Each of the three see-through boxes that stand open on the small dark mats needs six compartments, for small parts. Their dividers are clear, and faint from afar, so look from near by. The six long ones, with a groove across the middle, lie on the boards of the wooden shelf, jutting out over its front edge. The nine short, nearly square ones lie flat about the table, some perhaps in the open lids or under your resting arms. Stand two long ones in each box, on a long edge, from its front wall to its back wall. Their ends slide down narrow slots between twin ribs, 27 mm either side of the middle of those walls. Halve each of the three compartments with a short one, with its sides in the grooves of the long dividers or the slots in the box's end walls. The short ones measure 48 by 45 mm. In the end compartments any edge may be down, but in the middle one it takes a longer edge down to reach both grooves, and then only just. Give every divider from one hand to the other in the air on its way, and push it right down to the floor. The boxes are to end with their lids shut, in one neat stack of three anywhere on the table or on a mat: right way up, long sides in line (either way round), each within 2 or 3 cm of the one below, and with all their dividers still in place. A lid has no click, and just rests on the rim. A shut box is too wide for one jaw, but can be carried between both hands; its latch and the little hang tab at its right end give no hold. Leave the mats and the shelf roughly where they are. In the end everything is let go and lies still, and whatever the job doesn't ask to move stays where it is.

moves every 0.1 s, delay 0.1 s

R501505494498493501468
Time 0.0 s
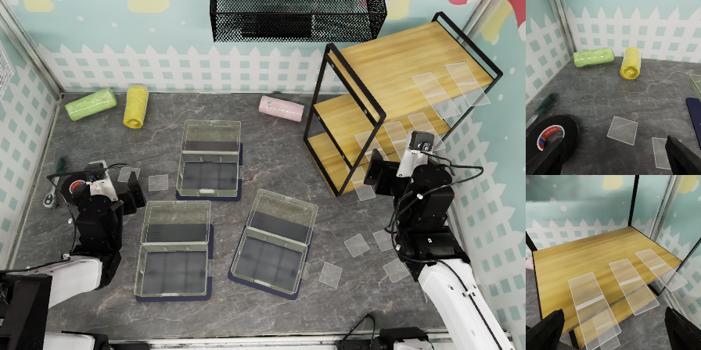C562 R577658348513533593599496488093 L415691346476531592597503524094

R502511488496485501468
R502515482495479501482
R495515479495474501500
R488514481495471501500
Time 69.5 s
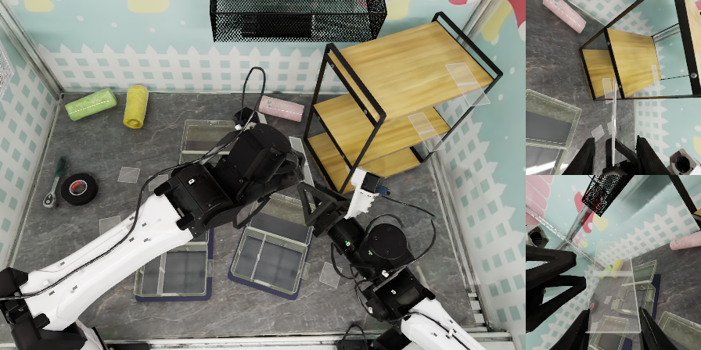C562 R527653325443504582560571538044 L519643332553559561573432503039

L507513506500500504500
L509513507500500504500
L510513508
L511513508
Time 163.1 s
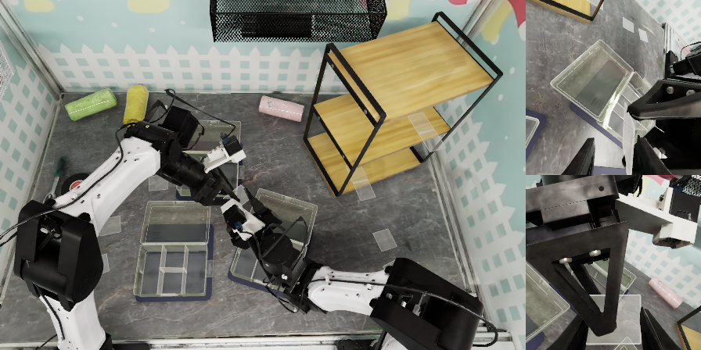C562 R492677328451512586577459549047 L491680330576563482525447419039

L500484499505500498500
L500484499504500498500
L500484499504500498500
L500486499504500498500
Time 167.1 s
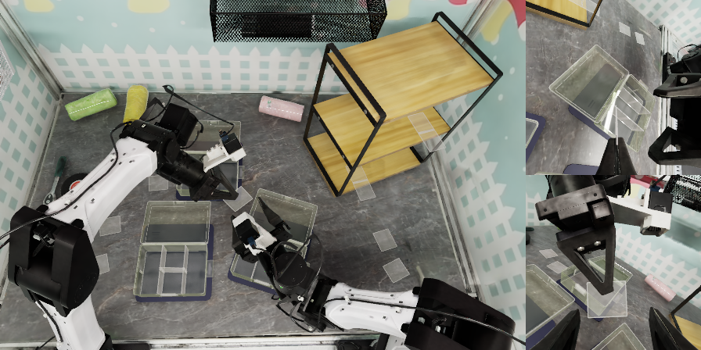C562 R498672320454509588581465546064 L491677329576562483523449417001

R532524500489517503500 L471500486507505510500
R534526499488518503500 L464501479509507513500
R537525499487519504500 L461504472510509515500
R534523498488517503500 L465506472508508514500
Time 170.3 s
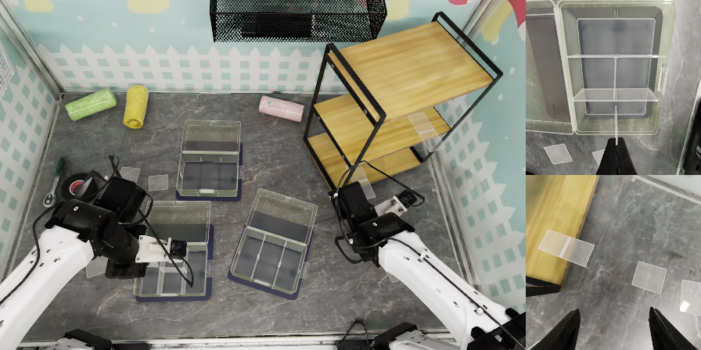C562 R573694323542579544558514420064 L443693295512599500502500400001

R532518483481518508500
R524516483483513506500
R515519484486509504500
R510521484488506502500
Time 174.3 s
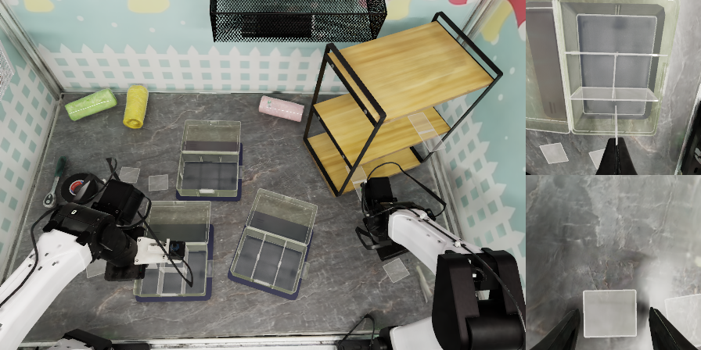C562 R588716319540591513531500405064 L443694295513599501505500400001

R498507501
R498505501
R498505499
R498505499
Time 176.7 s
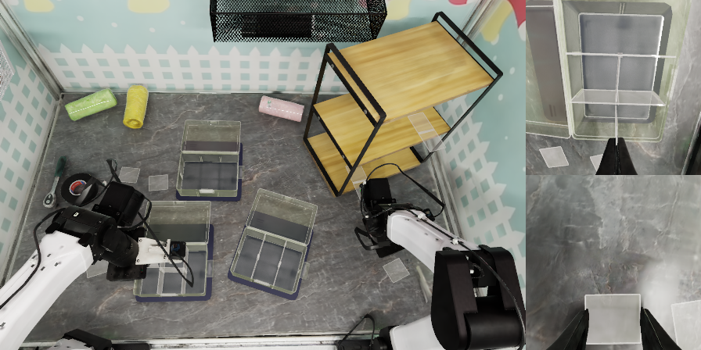C562 R588717320541590514531501405047 L443696295513599502505502400001

R497504498 L500504499
R497504498 L500503499
R497504498
R497504498
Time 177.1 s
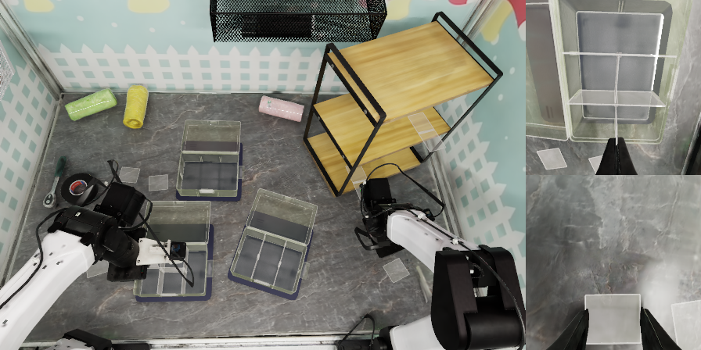C562 R588717320541590514531501405047 L443697295513599501505501400001

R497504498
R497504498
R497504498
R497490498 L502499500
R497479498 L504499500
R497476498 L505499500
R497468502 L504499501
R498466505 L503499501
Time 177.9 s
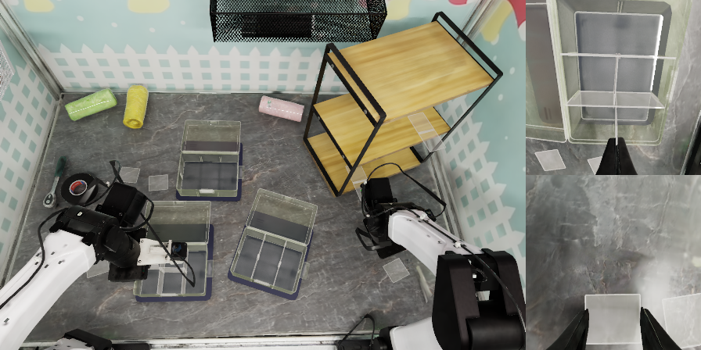C562 R588715318541590512531499405047 L443698295513599501506500400001

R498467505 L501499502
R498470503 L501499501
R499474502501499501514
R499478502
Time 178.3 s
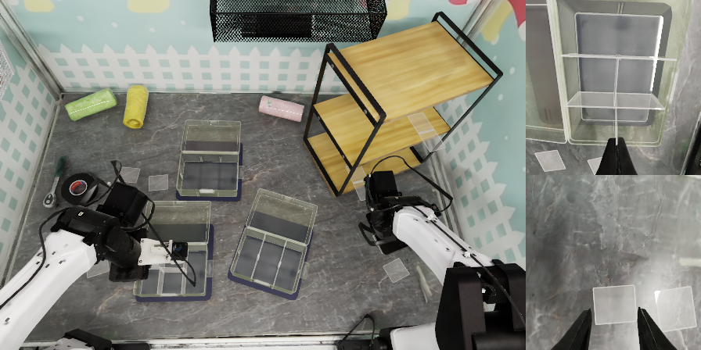C562 R588709319541591513531499405045 L443698295513599501506500400001

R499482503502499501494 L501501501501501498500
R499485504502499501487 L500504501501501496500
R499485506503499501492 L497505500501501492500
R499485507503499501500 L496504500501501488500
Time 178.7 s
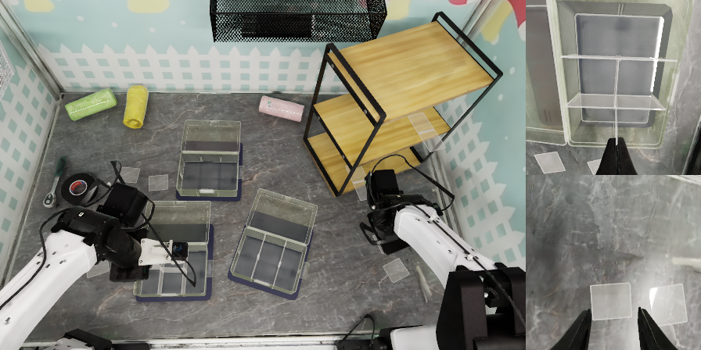C562 R588707318541591511531498405043 L444699295514599500506499400001

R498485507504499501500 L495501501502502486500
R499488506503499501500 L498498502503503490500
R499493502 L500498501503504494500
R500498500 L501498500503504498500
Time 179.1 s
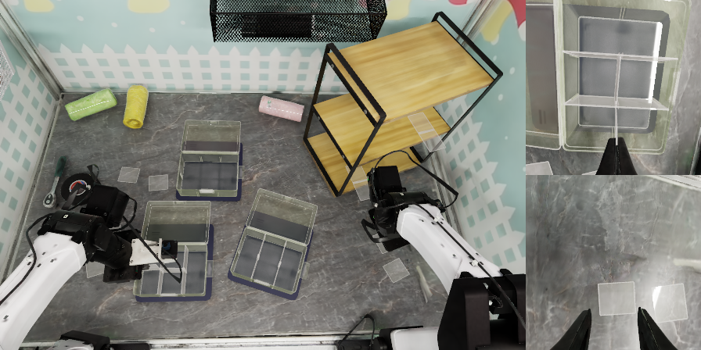C562 R588704320540591514532501405043 L442700295525597500508498400001

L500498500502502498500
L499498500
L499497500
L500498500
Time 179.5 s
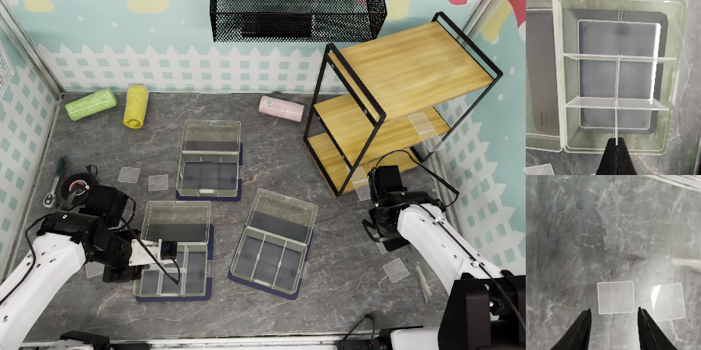C562 R588704319539591514533500405043 L442700295527596501506499400001

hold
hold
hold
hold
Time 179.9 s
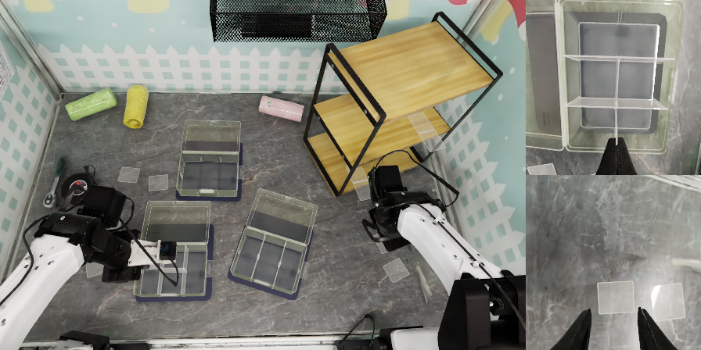C562 R588704319539591514533500405043 L442700295527596502505500400001

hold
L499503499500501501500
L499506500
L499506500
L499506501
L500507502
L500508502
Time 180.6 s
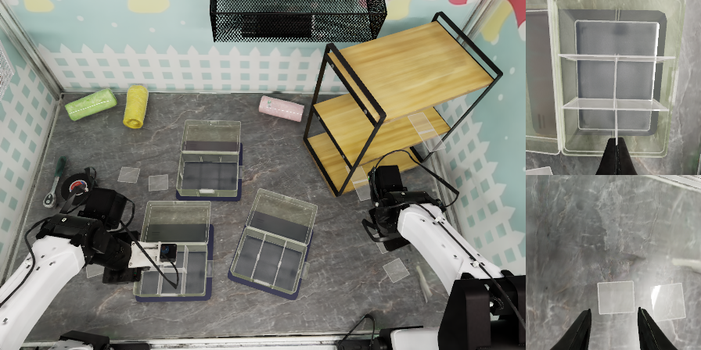C562 R588704319539591514533500405043 L442701295527596501504500400001

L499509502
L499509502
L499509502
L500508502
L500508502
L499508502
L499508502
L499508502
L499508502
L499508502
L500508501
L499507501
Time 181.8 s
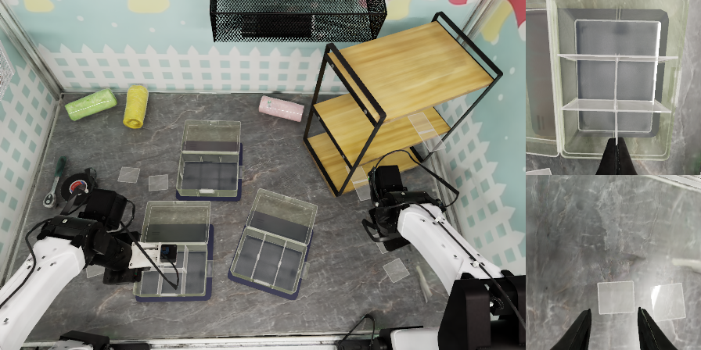C562 R588704319539591514533500405043 L442702295528596502504501400001

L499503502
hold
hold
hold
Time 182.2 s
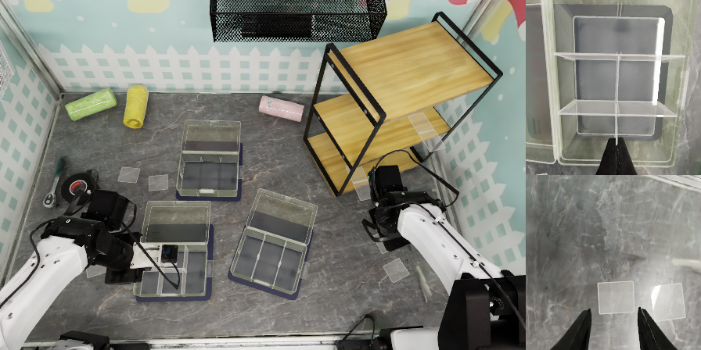C562 R588704319539591514533500405043 L442704295527596501504500400001

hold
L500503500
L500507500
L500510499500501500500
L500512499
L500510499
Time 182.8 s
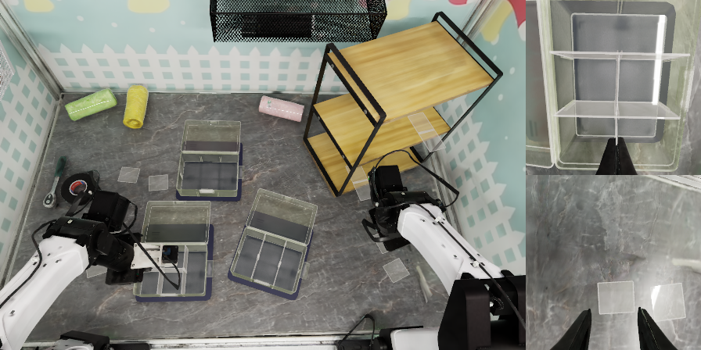C562 R588704319539591514533500405043 L442706295527596501504500400001

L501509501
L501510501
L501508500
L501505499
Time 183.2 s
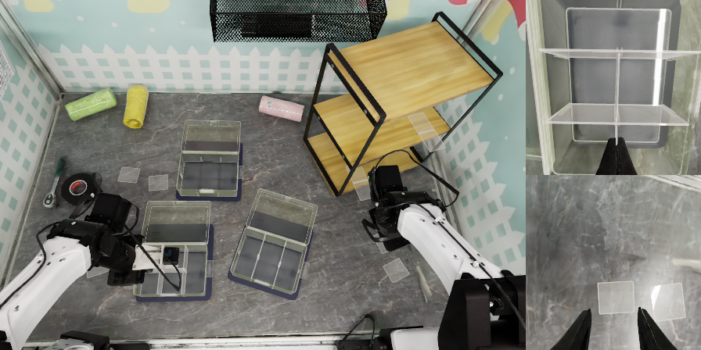C562 R588704319539591514533500405043 L442708295527596501504500400001

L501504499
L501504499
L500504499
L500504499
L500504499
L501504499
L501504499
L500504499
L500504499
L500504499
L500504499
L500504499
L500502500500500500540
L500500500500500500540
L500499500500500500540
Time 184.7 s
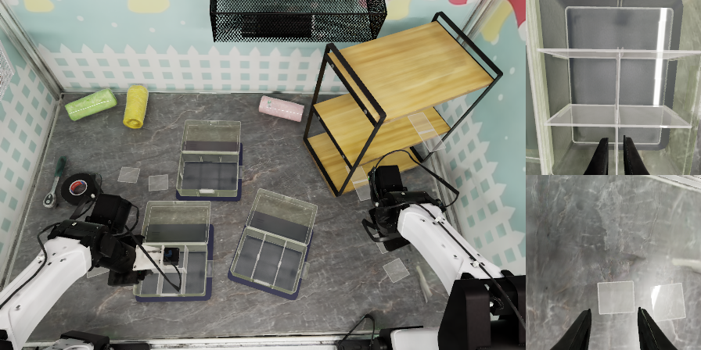C562 R588704319539591514533500405043 L442709295527596501504500400027

L500498500500500500525
L500486500500500500517
L500475499500500500505
L497459509500496499500
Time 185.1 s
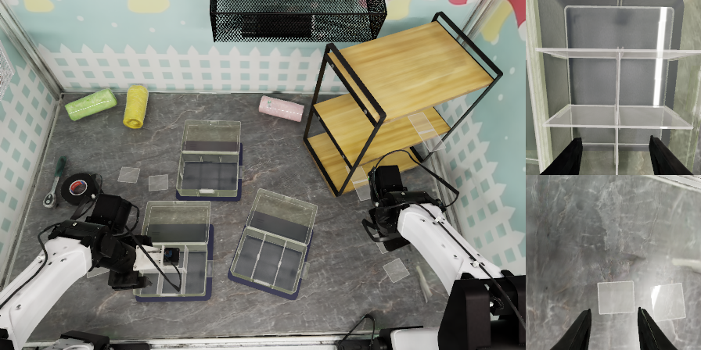C562 R588704319539591514533500405043 L442708295527596501504500400063

L494447517501491499500
L489454527500484498500
L485468529498478497500
L488485518495482497500
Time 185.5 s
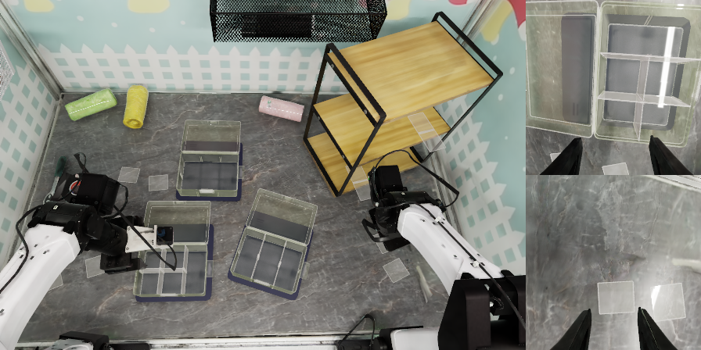C562 R588704319539591514533500405043 L440695304528596508512505401063

L490492520496480496500
L491491527498478496500
L488491537500474495500
L487493545503472495500
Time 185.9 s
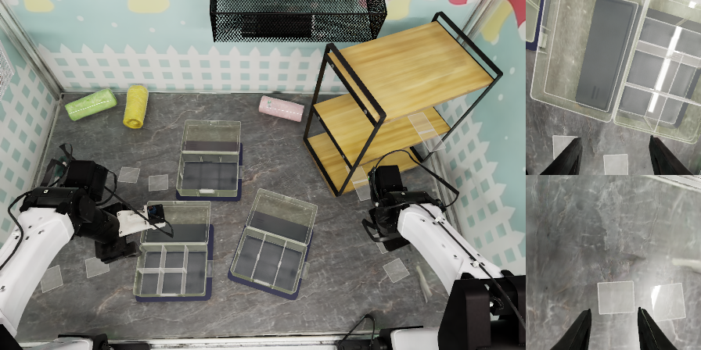C562 R588704319539591514533500405043 L435694310527596509532500405063

L487496546504471495500
L488497547505470495500
L487496549506470496500
L485496551506469496500
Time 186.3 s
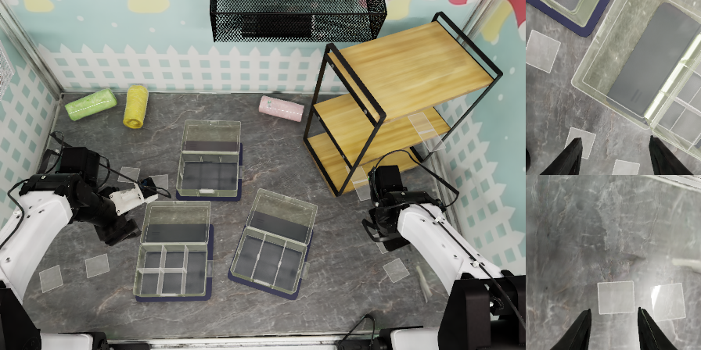C562 R588704319539591514533500405043 L431696321526595516556499417063

L483495552507469497500
L481496552506468498500
L480496552506468498500
L479495552506468498500
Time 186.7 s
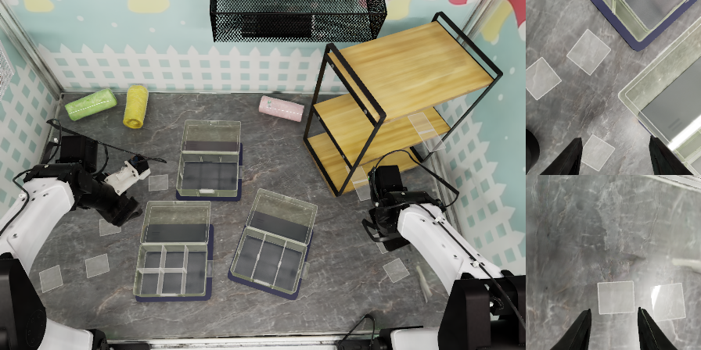C562 R588704319539591514533500405043 L426699335522594526579499438063

L478495552507468498500
L478496552507468499500
L478495550507469499500
L479495547507471499500
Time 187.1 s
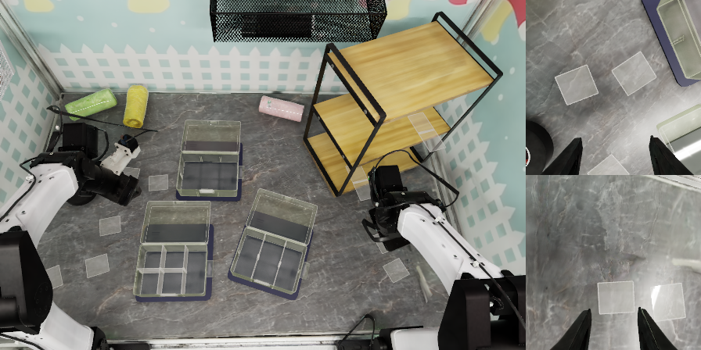C562 R588704319539591514533500405043 L422701346516593532591499459063

L482493540506475499500
L484497531506481500500
L487500525505485500500
L489503520504488500500
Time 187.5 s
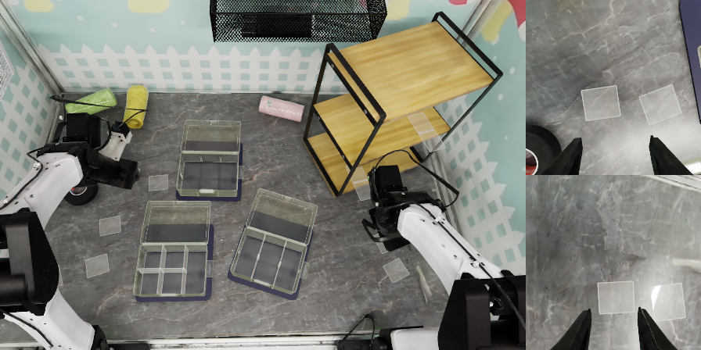C562 R588704319539591514533500405043 L418702354509593537598499478063

L490503518504490500500
L490501517505492501500
L491499517505493501500
L491500516505494501500
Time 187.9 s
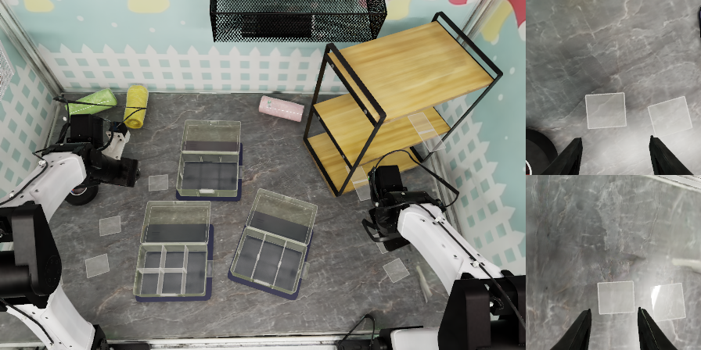C562 R588704319539591514533500405043 L417706357507592538599498485063

L491503514504494501500
L492502513503494501500
L492499511503495501500
L493497509503496501500
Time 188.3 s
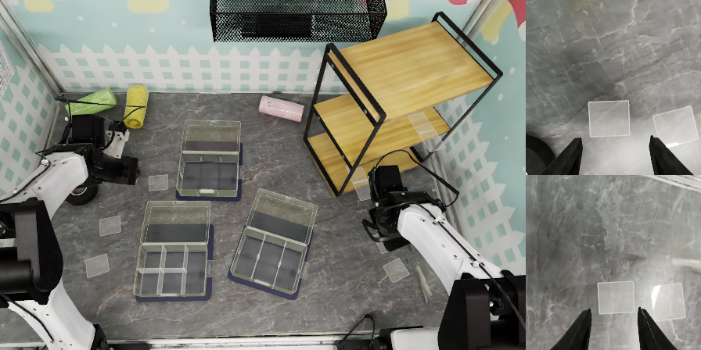C562 R588704319539591514533500405043 L416707359506592539599498488063

L493496509503496501500
L493495509503497501500
L493496508503497501500
L494496507502498501500
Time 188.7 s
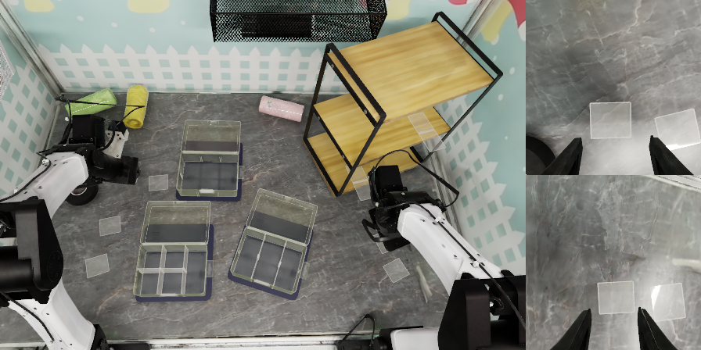C562 R588704319539591514533500405043 L416708359505592539599499490063

L496496507
L498496506
L500497503
hold
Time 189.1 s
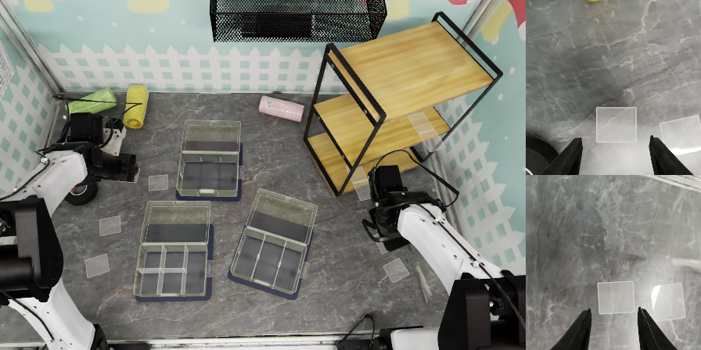C562 R588704319539591514533500405043 L414707361504591541600500491063

hold
hold
L502509500501500500500
L503516500
L504522499502500500500
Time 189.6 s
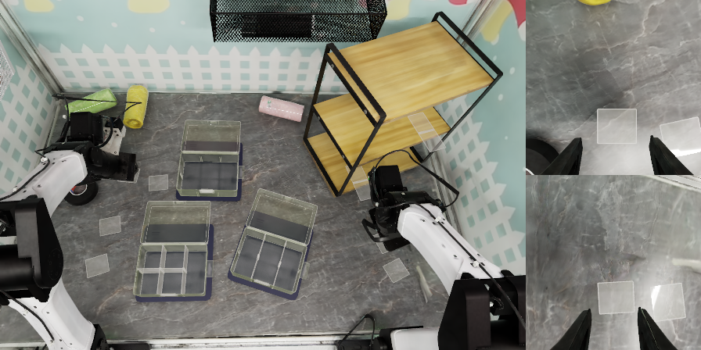C562 R588704319539591514533500405043 L414707362504590542600500491063

L505525496
L505522496
L504516499
L504514499
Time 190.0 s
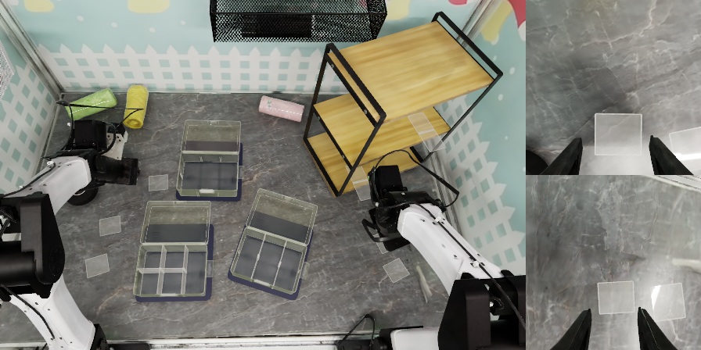C562 R588704319539591514533500405043 L414712361503590543600500492063

L504514497
L504516495
L504517494
L504515494
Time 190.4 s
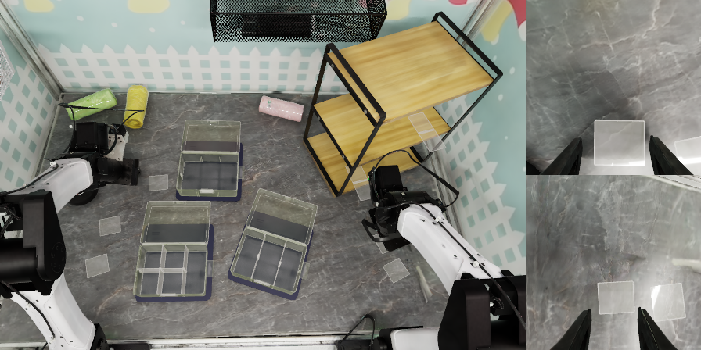C562 R588704319539591514533500405043 L414714362503589545600500493063

L504512494
L504509494
L504507494
L504508494
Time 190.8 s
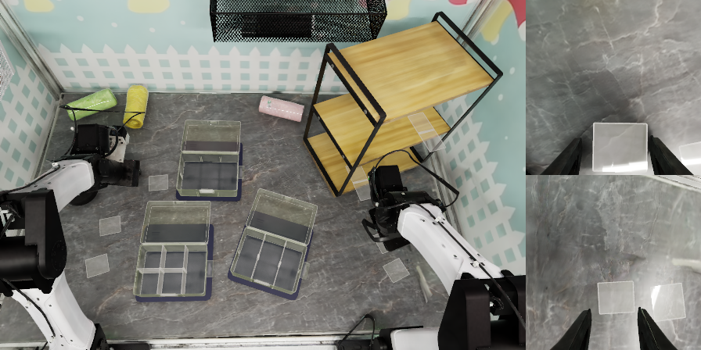C562 R588704319539591514533500405043 L414716362503589545600500493063

L504507494
L504506493
L503506493
L503506493497500500500
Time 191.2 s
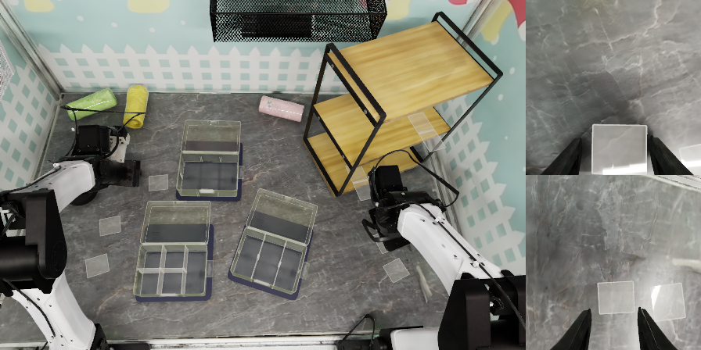C562 R588704319539591514533500405043 L414716363503589546600501492063

L503506493497500500500
L503506493497501500500
L502506492496501500500
L502506492496501500500
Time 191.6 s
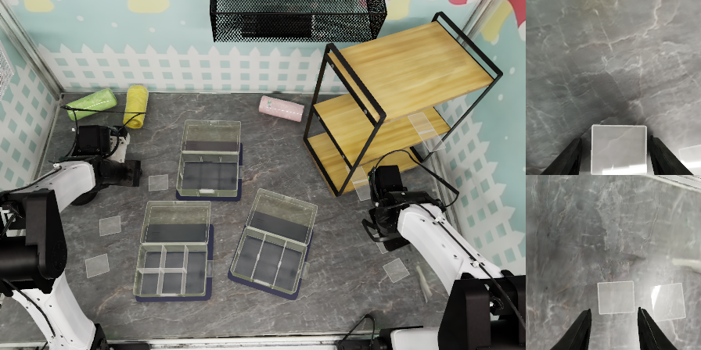C562 R588704319539591514533500405043 L414716363503589546600501493063

L502506492496501500500
L502506492496501500478
L502506492496501500478
L501506493496500500488
L500506493497500499495
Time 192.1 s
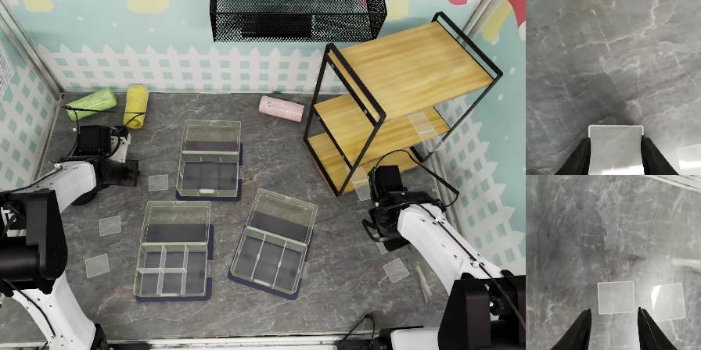C562 R588704319539591514533500405043 L415716363503589546600501492047

L500506493497500499495
L500506494497500499495
L500505494497500499505
L500505494
L500505494
L500505494
L500505494
L500505494
L500505494
L500505494
L500505495
L500505494
L500505494
L500505494
L501505495
R486500493502496501500 L501495495
R473500486504492503500 L500486494
R463501478506488505500 L499476494
R471500482506492505500 L499476496
R471500484506492506500 L501462501
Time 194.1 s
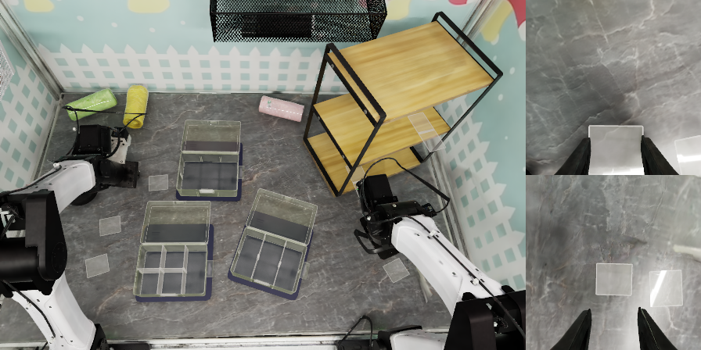C562 R581704315537591519541503409043 L415716360503591542600500492047

R467501485505491506500 L502448507505501499500
R459502480505487507500 L503434511508501499500
R458497485505486508500 L513427516516505497500
R473497490503491507500 L511431525520504498500
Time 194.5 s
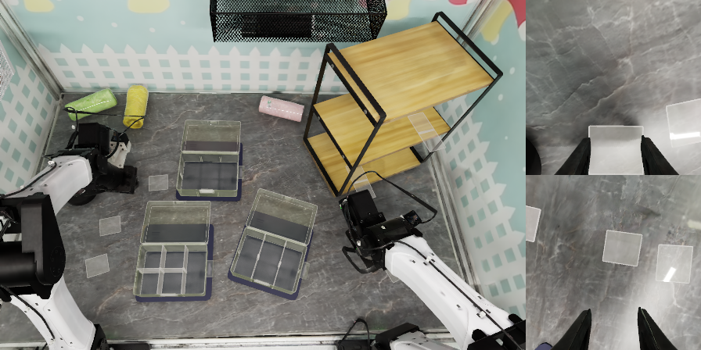C562 R568702310528591530555511417043 L416711353506595530600497492047

R474495494501490507500 L521435524524507495500
R477496494500491506500 L521445522522508495500
R469490499500486507500 L530450518525511493500
R464484505501482509500 L537450518528513491500
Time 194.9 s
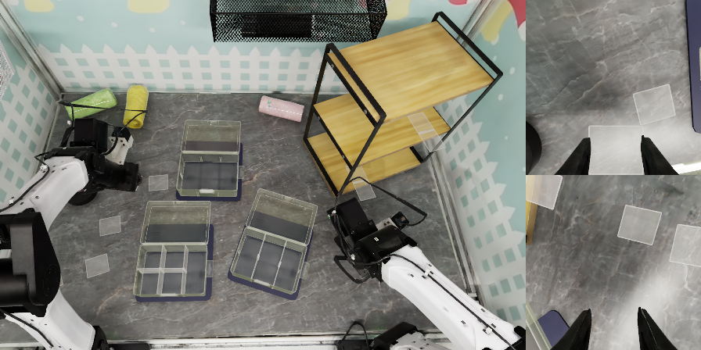C562 R562702309521592533562514423043 L423705351513593535599492485047

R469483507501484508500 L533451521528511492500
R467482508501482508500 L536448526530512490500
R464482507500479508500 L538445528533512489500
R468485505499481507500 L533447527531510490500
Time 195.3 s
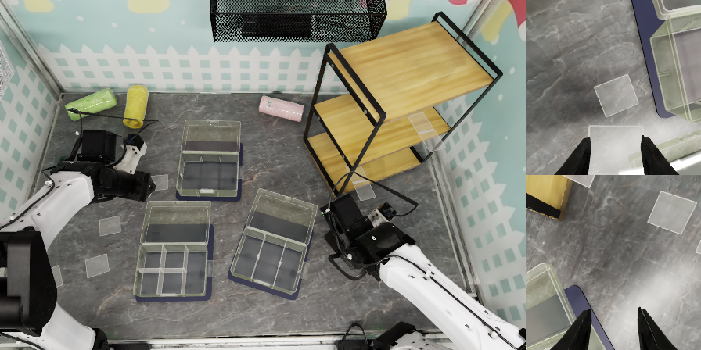C562 R553696312509593537571520433043 L433704346525588540595485474044

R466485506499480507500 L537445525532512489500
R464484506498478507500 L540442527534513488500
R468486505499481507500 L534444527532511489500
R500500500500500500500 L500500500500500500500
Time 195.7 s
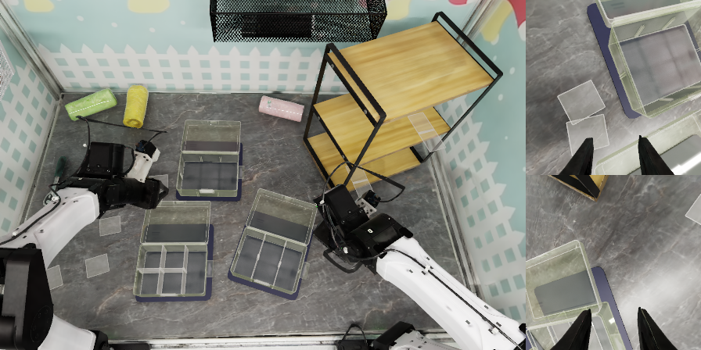C562 R545692314499593536579523444043 L442702344535582544591481463042

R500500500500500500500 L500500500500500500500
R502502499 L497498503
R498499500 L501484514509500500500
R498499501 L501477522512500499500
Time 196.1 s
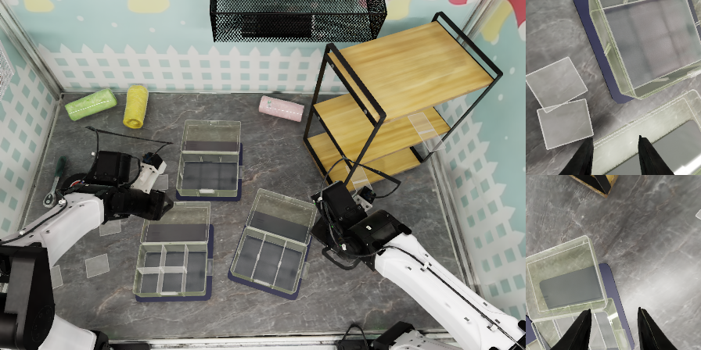C562 R544691314498593536581523445043 L444708337537586535590476464042

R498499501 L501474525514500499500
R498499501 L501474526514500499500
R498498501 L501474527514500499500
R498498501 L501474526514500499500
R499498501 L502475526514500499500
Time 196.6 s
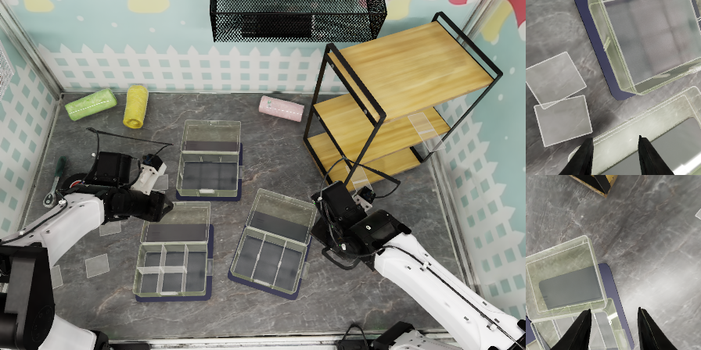C562 R544692314498593535581523445043 L444708337537586535590476464042

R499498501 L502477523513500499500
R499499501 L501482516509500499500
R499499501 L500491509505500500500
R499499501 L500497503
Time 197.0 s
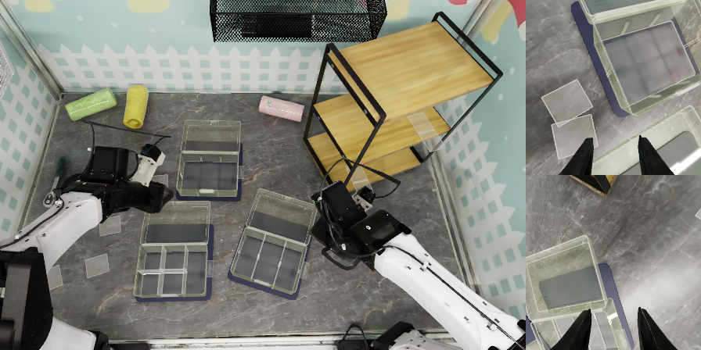C562 R544692314498593535581523445043 L444702343538582544590480461042

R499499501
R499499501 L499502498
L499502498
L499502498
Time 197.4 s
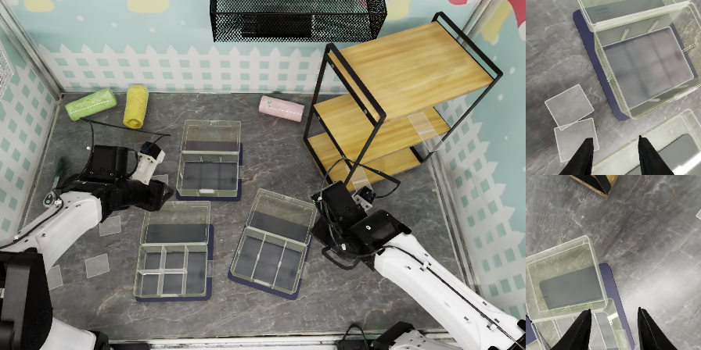C562 R544692314498593536581523445043 L444702343538581545590480461042

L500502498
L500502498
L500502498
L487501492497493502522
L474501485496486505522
